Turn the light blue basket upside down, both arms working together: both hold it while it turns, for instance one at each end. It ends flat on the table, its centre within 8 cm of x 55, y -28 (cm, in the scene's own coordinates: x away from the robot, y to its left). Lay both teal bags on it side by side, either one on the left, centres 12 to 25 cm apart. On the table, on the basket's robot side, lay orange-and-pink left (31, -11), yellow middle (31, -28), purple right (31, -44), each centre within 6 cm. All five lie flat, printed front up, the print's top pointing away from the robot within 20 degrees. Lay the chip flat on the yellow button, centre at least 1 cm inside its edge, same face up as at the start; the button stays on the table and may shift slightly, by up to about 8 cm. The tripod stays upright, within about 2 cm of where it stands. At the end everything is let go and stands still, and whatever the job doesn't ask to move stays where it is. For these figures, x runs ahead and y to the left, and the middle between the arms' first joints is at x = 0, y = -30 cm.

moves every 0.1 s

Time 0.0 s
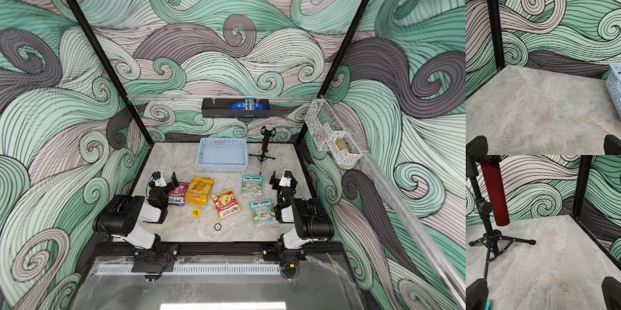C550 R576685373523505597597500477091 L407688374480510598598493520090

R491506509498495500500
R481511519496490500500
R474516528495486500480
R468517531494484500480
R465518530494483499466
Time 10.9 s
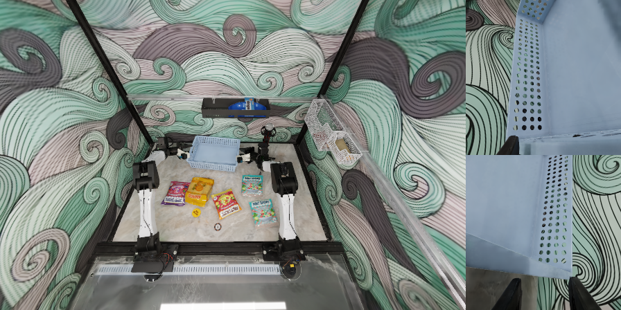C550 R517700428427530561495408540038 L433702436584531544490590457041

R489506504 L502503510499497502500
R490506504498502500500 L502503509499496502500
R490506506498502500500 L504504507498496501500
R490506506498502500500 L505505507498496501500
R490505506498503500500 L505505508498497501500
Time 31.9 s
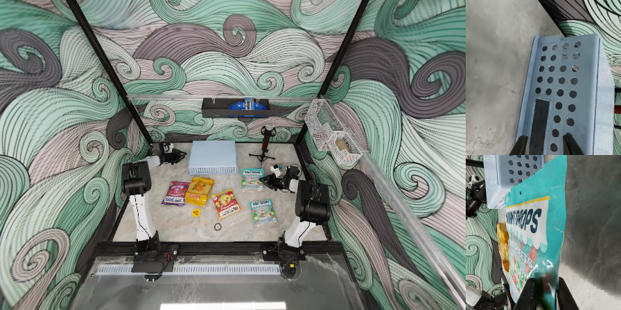C550 R545703372421544543548588498015 L421707425562552559554417515026

R500503498
R500502499
hold
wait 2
R495488503502496502490 L503487493
R489475505504493506490 L506475487500501501500
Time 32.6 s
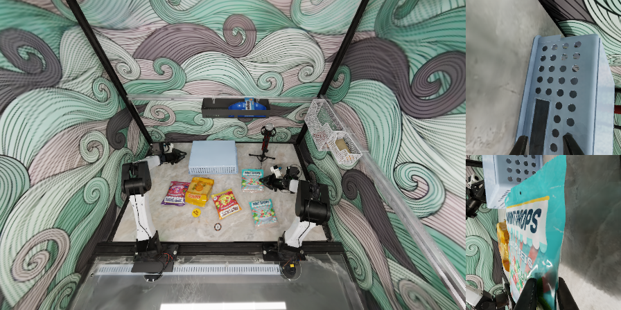C550 R545703372420544542547588497015 L421707425562552559554417516026

R480465511505491508490 L510463480
R473459515506490509490 L514452475500502501500
R466462517504490509490 L521447474501503501500
R465466519502491508490 L525453472500504501500
R466471524502494507490 L529465469498503501500
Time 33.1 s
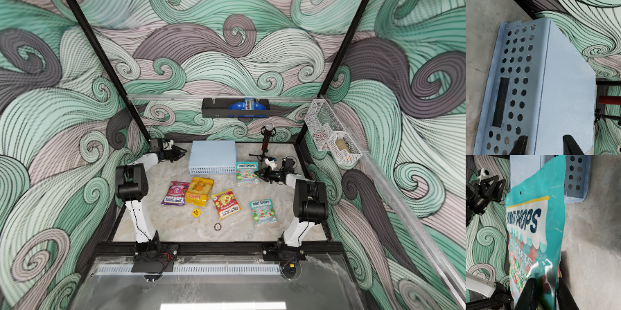C550 R535690378414535536540591506015 L427692418563552558556418513026

R467476529501495505490 L531473467497502501500
R467484532499497504490 L533479466497502501505
R467490534498498503490 L533480467498502500505
R469493536 L533484467498501500505
R470496538499501499490 L533486468
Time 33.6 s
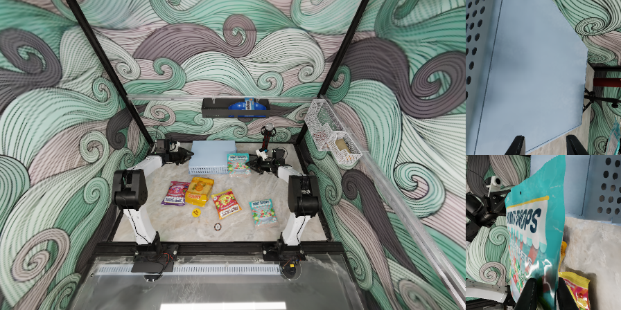C550 R523683387410530531535593509015 L440687408565554553557419514031

R472497541 L534489469500500500500
R472499542499502497490 L533489471
R472501542499503496490 L532491473503500500500
R472503542498503496490 L531492473
R472506540497504495490 L531493474503499499506
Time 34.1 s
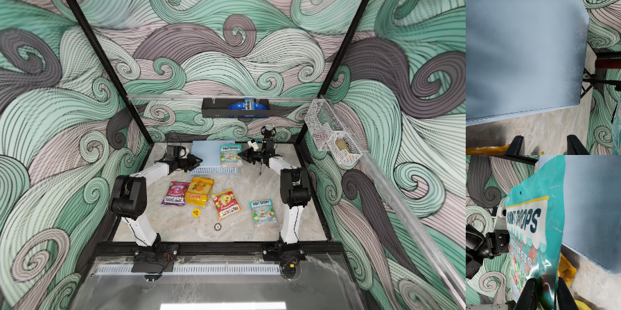C550 R512679401410531531536593511015 L455689396566557549558420515032

R472508540496504495490 L530493474503499499506
R473510540496504495490 L529494474504499499500
R473511539496504494490 L529494474504499499500
R473513539496504494490 L529496473504499499500
R472515538495504493490 L529496474504498499500
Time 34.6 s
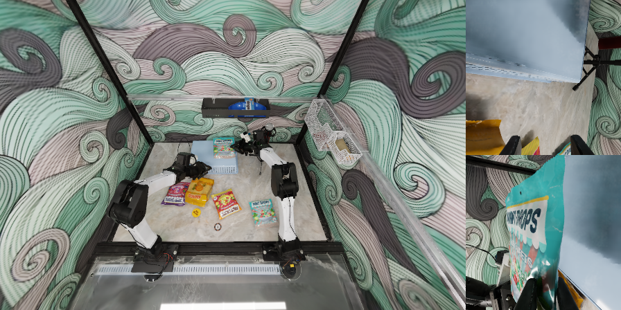C550 R500677418412535532539591509015 L470692382567558546559420515038

R483526526494503490490 L528496474504498498500
R494536513492503487490 L527497474504498498500
R505547504491503483490 L526496475504498498500
R508551503492502480490 L526497475504498498500
R508546503495501484514 L527496474504497498500
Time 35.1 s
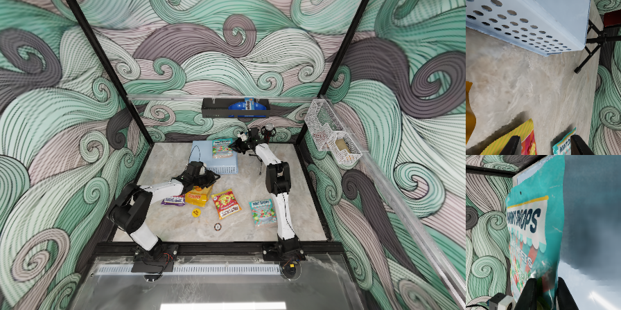C550 R499685423418548530551586501016 L483697370568559544559421514038

R507541501497501489511 L526497474504497497500
R505533500498500493521 L526497474504497497500
R504530501499501494513 L525497475504497497500
R508525503500501495507 L525497475504497497500
R511525503499501495500 L525498475503497497500
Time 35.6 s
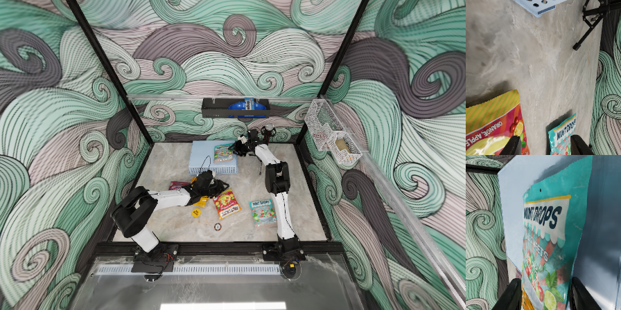C550 R500691422420553529555584500038 L495699359569558543559420512038

R516520504500501496500 L524500475502497498500
R521517504500501496500 L524503475502496498500
R522513503500500496500 L524508474501496499500
R518508501500500497500 L523512473500496500500
R512494499499499497500 L522512474500496500500
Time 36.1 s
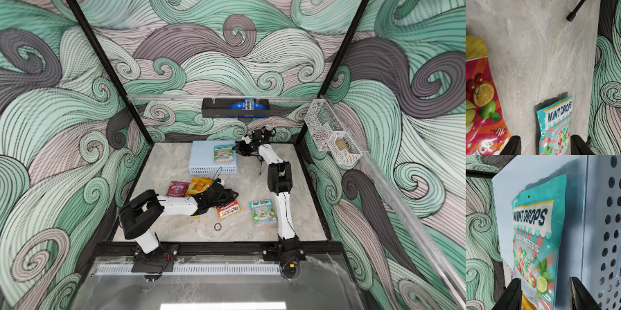C550 R507692423421554530556583499038 L509702345571557542559420510038

R508480498 L522510475500496499500
R505480499 L524507476501496499500
R503490499 L526505477501496498500
R503504496498500498500 L519498488502496497500
R503507497498500497500 L517496491502496497500
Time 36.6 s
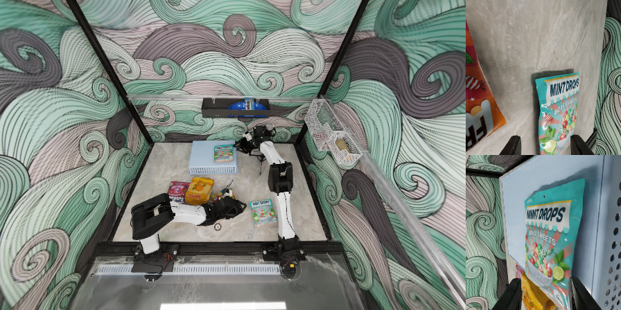C550 R507686423421554530556583500038 L518707333571558540560421510038

R503506498 L516496491502496497500
R503505499 L517498490502497498500
R503504500 L513498490
R502503501 L509498494501498499500
R502502502 L508497496501497499500
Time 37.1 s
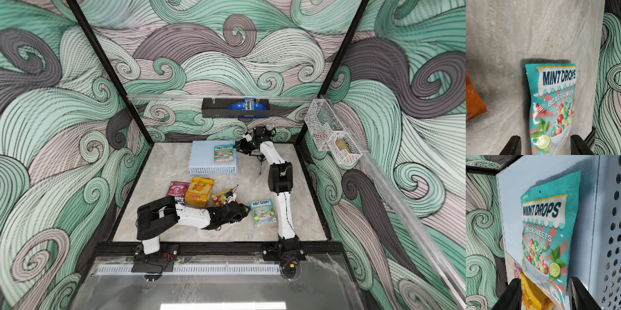C550 R508687422421555528557582500038 L524707329571557541559420510038

R502501503 L509498495501497499500
R502501503 L508500493
R501500502 L505501495
R501502502 L504500497
R500502501 L505499497
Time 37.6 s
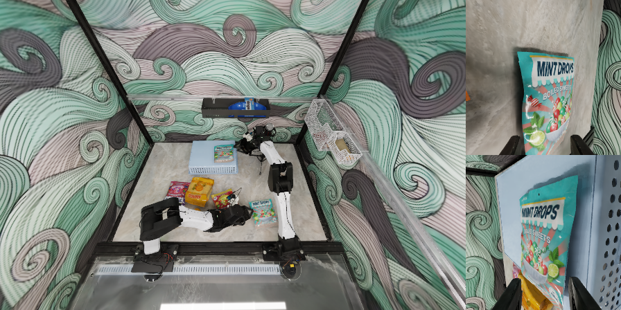C550 R508687422422556529558581500038 L527708326571557542558420510038

R500502501 L505500496
L503500497
R500502500
R500503500
R500503500 L499499501
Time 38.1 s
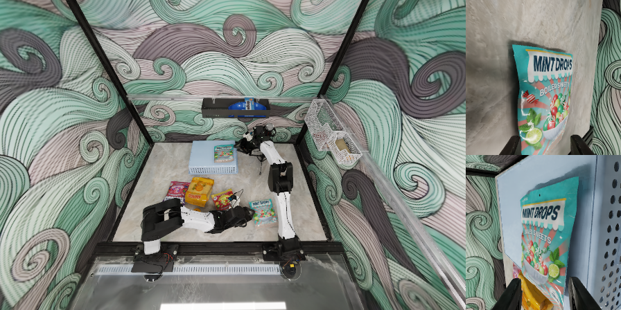C550 R508686423422555530558581500038 L529708325571557542558419511038

R500503500
R500503500
R499503500
R499503500
R499503500
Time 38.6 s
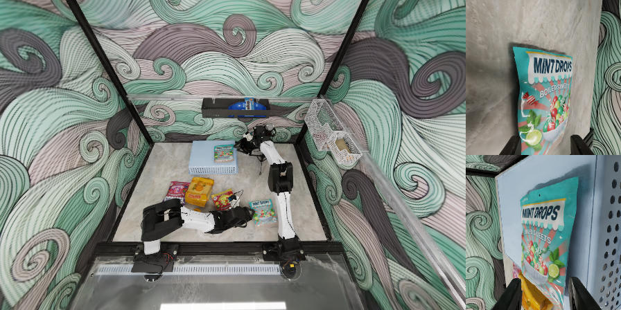C550 R508686423422555530558581500038 L528708325570557543558419511038

R499503500
R499503500
R499502500
R499502500
hold
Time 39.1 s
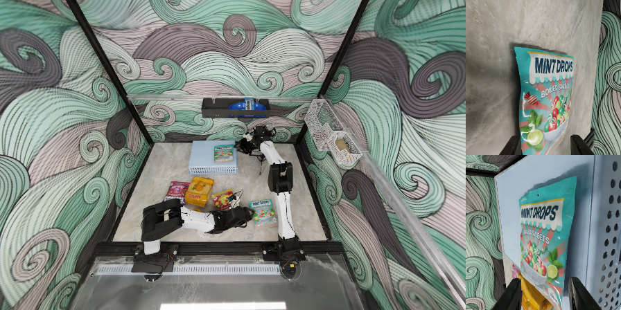C550 R508687423422556529558581500038 L528708325570557543559420511038

hold
hold
hold
L502511500500501499500
L504522499
L505527500
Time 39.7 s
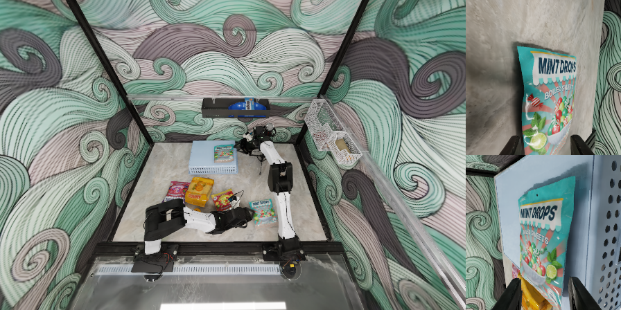C550 R508687423422556529558581500038 L529711325570557543559420511038

L504526499
L505516500
L507510500501502497500
L510509500
L511511499
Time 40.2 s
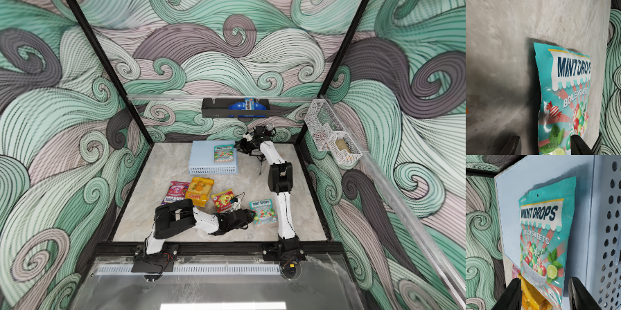C550 R508687423422556529558581500038 L532716326571555544557419510038

L515511499
L517511500
L515512500499501503500
L511512500499501504500
L504512498499501504462
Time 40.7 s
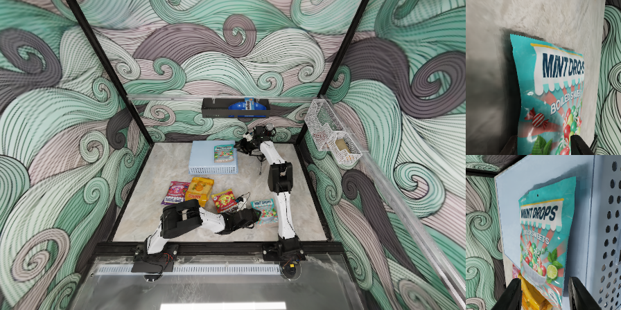C550 R508687423422556529558581500038 L539717327572554544556418509028

L499512498499501504462
L498511498499501503483
L490522495498502508491
L489523495498502508491
L489523495498502508491
L489515495499502507491
L488507495500501505491
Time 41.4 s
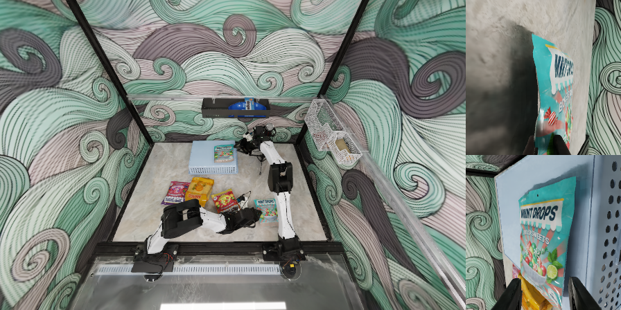C550 R508687423422556529558581500038 L541714328574550544552415509010

L487495496501501503491
L487483496503501500491
L488472496504501498491
L491463498505501496491
L497464500505501495491
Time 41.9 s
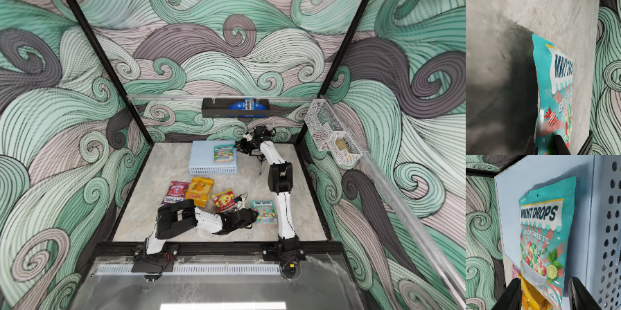C550 R508687423422556529558581500038 L536713326573553544555417509010

L502466502505501493491
L506468503505500492491
L506468504505500491491
L506468504505500491491
L506468504505500491492
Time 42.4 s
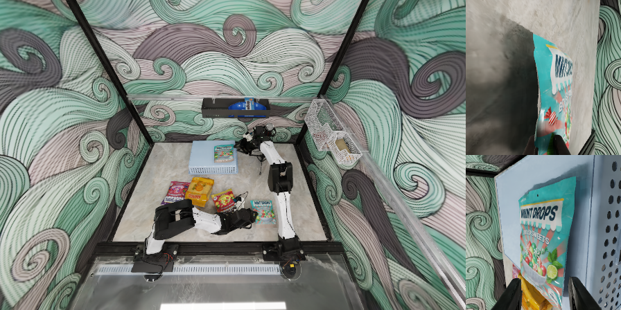C550 R508687423422556529558581500038 L535712325572553544556418507010

L507469504504500491492
L508472504503499491492
L507478504502499492492
L506485503502499494492
L504492502501499496492
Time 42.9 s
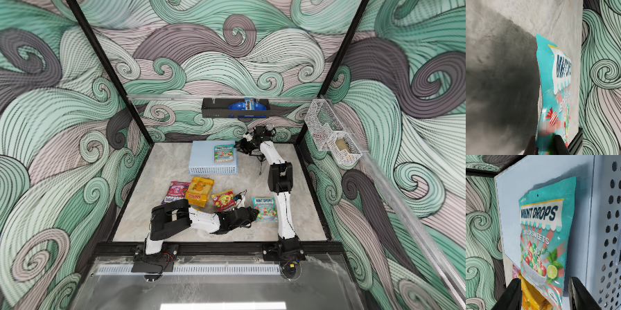C550 R508687423422556529558581500038 L537706326575548545552414505009

L503495502
L502497501
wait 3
L493492509500501497492
L486485519501502495492
L478481525501503493492
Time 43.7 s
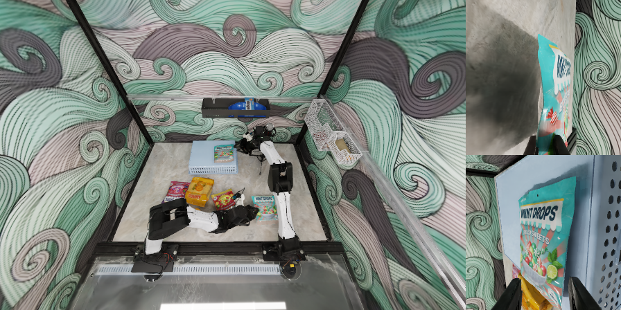C550 R508687423422556529558581500038 L536703327577545545548413504009

L473482531502503494492
L473485528502504495492
L474488524502506496492
L475489522501507496492
L475489522501507496492
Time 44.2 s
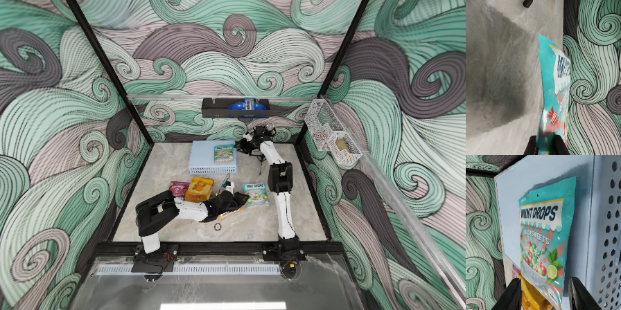C550 R508687423422556529558581500038 L523695344579537548541409503009

L475490521501507497492
L475490520502508497492
L474491519502508497492
L474492519501508497492
L474493519501508498492
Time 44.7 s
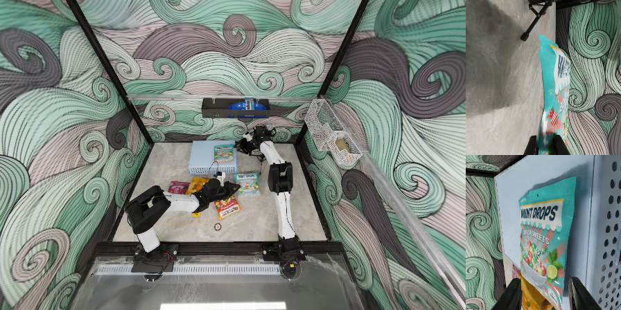C550 R508687423422556529558581500038 L511690357582533548537407501009

L475493519501508498492
L474494518501508498492
L474494518500508498492
L475494518500508498492
L476493519500508498492
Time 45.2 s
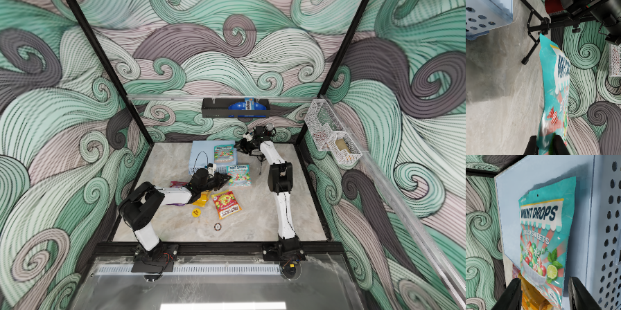C550 R508687423422556529558581500038 L500687367583529547534406499009

L477492520500509498492
L477490521500509498492
L477493521500509499492
L477498520498508500492
L477503519497508500492
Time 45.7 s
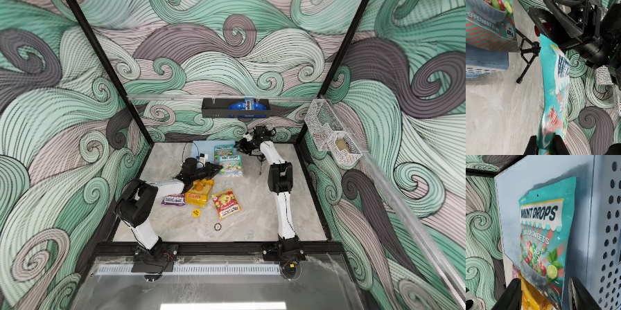C550 R508687423422556529558581500038 L487679381585523547530405494009

L477507520496508500492
L476512521495509500492
L475514521494508501492
L475513521494508501492
L476512520494508500492
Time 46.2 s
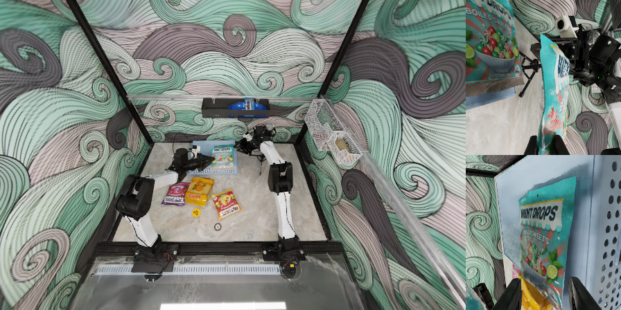C550 R508687423422556529558581500038 L475676393586522546528404492009

R501497490505495496500 L476513521494509500492
R501494480509489492500 L475515520494508500492
R502491470513485488500 L474516520493508500492
R502484464516482486500 L474516520493508500492
R500478461519481485500 L474517521492508500492
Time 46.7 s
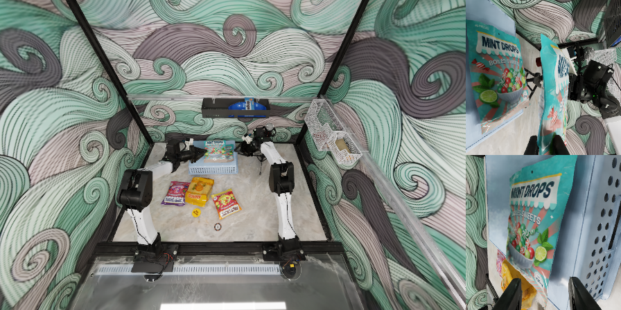C550 R509688416424560525564575515038 L463673406587521545528405491009

R498478461520480484500 L474519520492508500493
R497486460519479484500 L474521519491508500493
R498492460518479483500 L474523519490508500493
R499497459517479483500 L474525519490508500493
R499498458517479483500 L474527518489508501493
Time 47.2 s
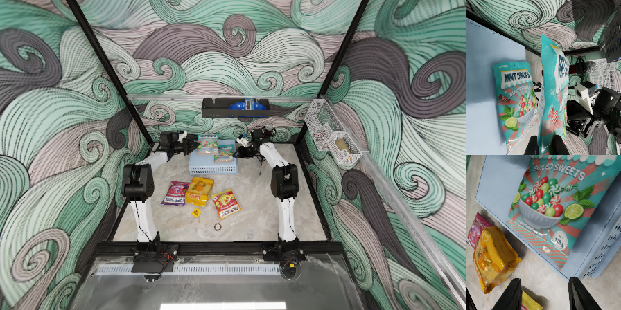C550 R507685403429568520568557546038 L451673420587523544531405490009

R498497459517478484506 L475532516488508502493
R498497459517478485506 L476537514486509504493
R497499459516478485505 L483545503485508506493
R498501458516478485500 L490552491483507507493
R497502458516477485500 L494559482481506508493
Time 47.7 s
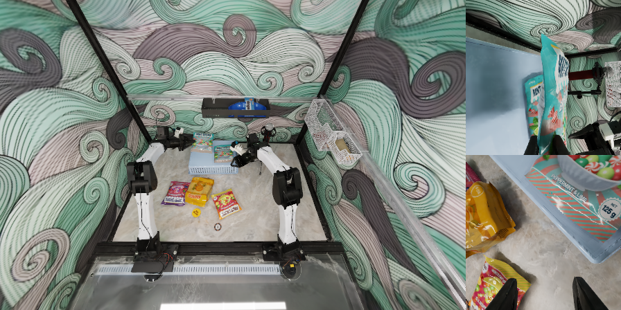C550 R505686390435575515561538570045 L443678429585532541539408491009

R497503458516477485500 L494560484482504510493
R497503460515477485500 L494554486485503507514
R497504460515477485500 L495547486487503503514
R497505460515477486506 L496538487489503500527
R498507458514477486506 L496536489490503498517
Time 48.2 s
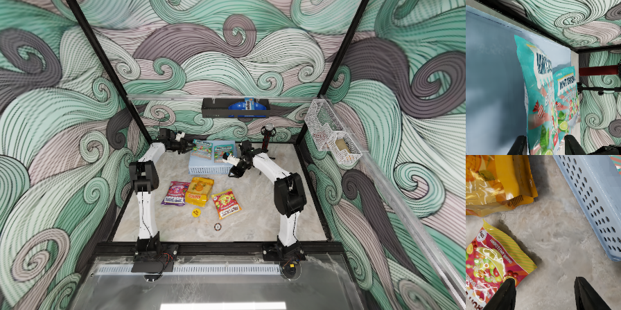C550 R501689376444582511541517590048 L441687427582544537549413496028

R498507460514477486505 L492535489489502498509
R497507462514477487500 L488533489489502498500
R497508462513476487500 L483530489489502497500
R497508461513476487500 L480527489489502497500
R498509461512476487500 L482521489489502496500
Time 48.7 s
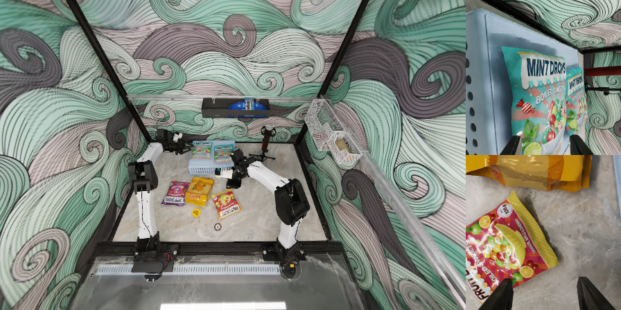C550 R496693360454589507510497599052 L435690428581546538551414495037

R498509461512476487500 L486518487489502495500
R499509462512476487500 L492507485488503495500
R499510462511476487500 L496498484487503494500
R499510462510476487500 L499500485488503494500
R500511463510476487500 L501512484487503494500
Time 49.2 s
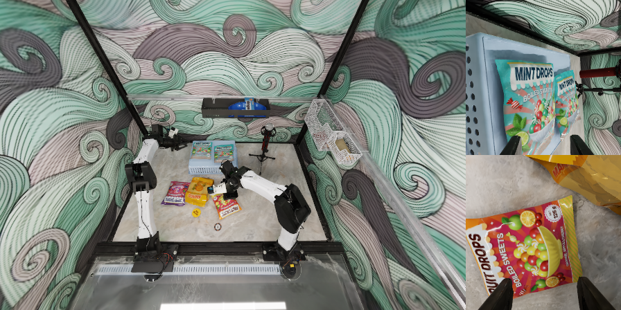C550 R491698345464593505477486596052 L431681428580546539552415493037

R501511462509476487500 L501525484485503494500
R502511462508476486500 L501525485486503494500
R502511463508476487500 L501525487487502494500
R504512463507476486500 L501526488488502494500
R506514463505475485500 L500525489488502494500
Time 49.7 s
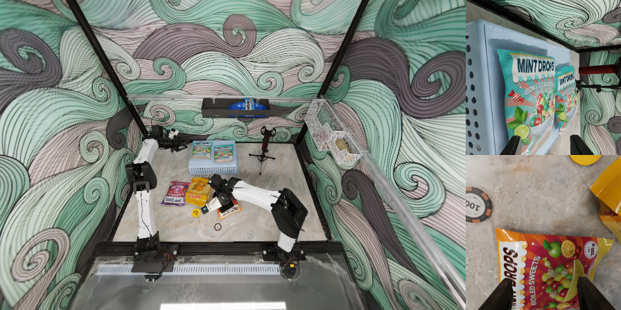C550 R486702331473596505446481582052 L431684426582546535550413497037

R506514464505475485500 L501520490490501496500
R507517466503475484500 L501511493494501497500
R509519468502476484500 L502500496
R511516478501483486500 L501495499
R510512482502484488500 L501496500
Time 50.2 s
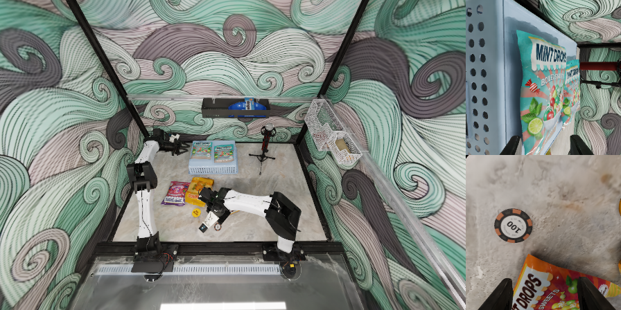C550 R483706320484599503423486562052 L431688424584545531546411504037

R509509485502485489500 L501496500
R509509485501485489500 L500497500
R510509486500488489500 L500497500
R512508489500489489500 L500495501
R512508490500489490500 L500494502
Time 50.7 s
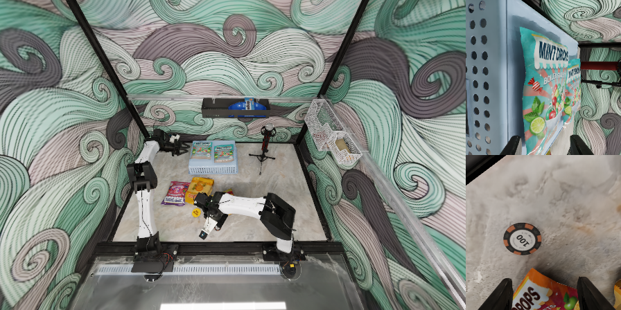C550 R481709316488599502414489550052 L431689424584545530546411504037

R512508490500488490500 L500494502
R513509489499488490500 L500494502
R513509489499488489500 L500494502
R513507491499491490500 L500494501
R514504493500494492500 L500494501
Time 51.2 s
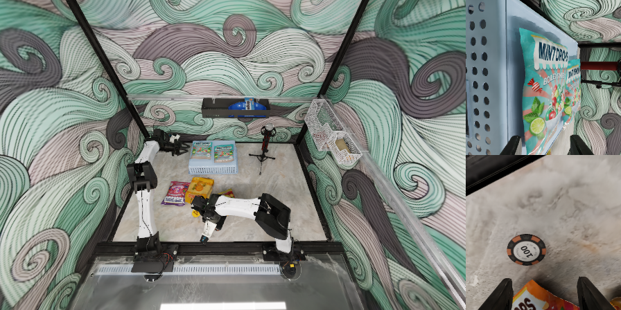C550 R480711313493600500408493539052 L431689424584545530546411504037

R515502495500497493500 L500495501
R515502496500498493500 L500495501
R515502496500498493500 L500495501
R515502496500498493500 L500496500
R513502496500498494500 L500497500
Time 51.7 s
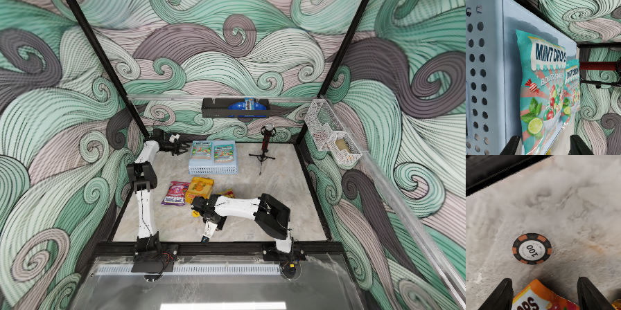C550 R481711313495600501407495537052 L431688424584545531546411503037

R510501496500499495500 L500498500
R507501498500500497500
R505501499 L500503500
R502501500 L500503500
L499503500
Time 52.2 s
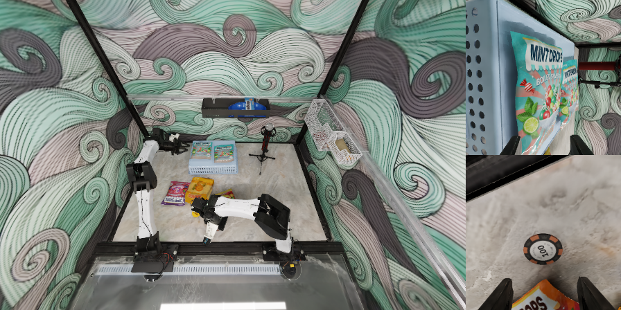C550 R484712312499600500407499536052 L431687424584545531547411502037

L499503500
L500503500
L500503500
L500503500
L499503500
L500503500
L500503500
L500503500
L500502500
L500502500
L500502500
L500502500
L500502500
R501509500 L500502500
R502516499 L500502500
R503518499 L500502500
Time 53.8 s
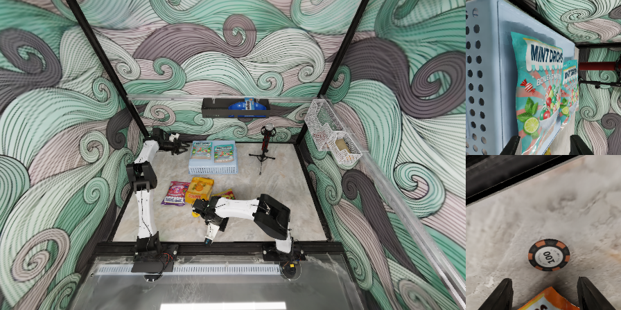C550 R485714311500600500407500536052 L431687424584545531547412502037

R499516500 L500502500
R496515501 L500502500
R496514501 L500503500
R498515501 L500504500
R499514500 L500504500
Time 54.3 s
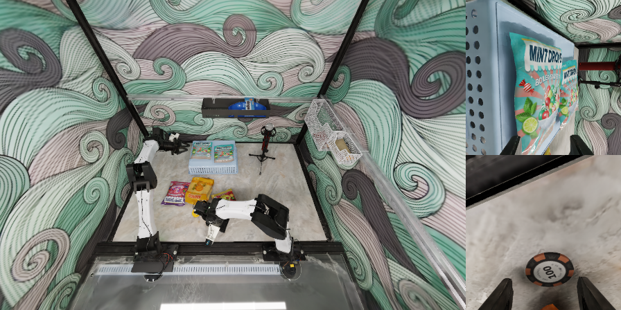C550 R485718312498600500407498536052 L431687424584545532547412502037

R499511500 L500504500
R499511500 L500503500
R500511500 L500503500
R500511500 L500503500
R501511500
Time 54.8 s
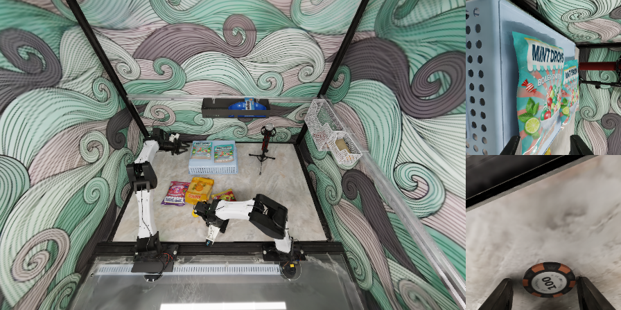C550 R484721312498600501407498536052 L431688424584545531547412503037

R500509500
R500508500
R500508499
R501508500
R501508500
R500508500
R500508500
R500508500
R500508500499500499481
R500508500499500499481
R499508500499500499490
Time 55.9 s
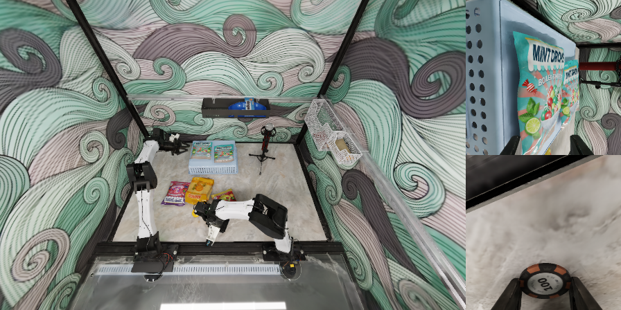C550 R485721312499600500407499536039 L431688424584545531547412503037

R499508500500500499495
R499508500500500499495
R499507500500500499495
R500507500500500499505
R500507500
R500508500
R500508500
R500507500
R500507500
R500507500
R500508500
R500499500
R500491500
R488488506
R478485513499501500500
R469485518
R471488519499502499500
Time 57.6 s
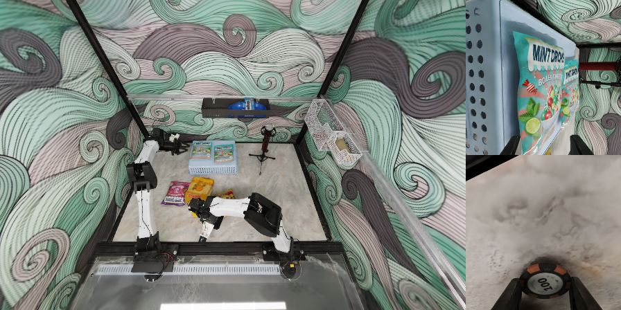C550 R476718316496600501407496537039 L431688424584545531547412503037

R475490519499502497500
R477490518499502496500
R477489518499501496500
R477489518498501497500
R478489518498501496500
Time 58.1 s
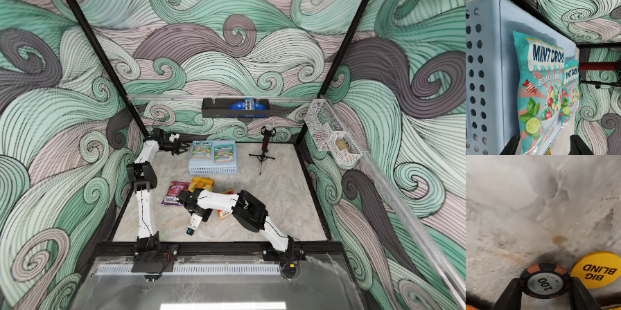C550 R461716324496600502408495539039 L431688424584545531547412503037

R479490518498501496500
R480491517498501496500
R481492516498502495500
R493501509498501495500
R504510503497501494500
